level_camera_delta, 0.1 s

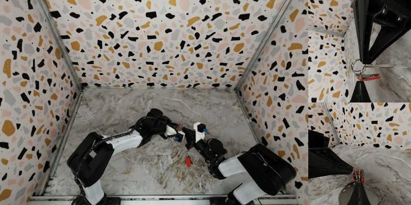R 175 736 433, -59 4 81, 80 18 57, 2. L 131 726 454, 80 43 41, -18 83 -52, 2. Camera 875, 2 77 64, 100 -2 0

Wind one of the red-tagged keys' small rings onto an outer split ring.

R502499501500500500499 L503493501517504514498
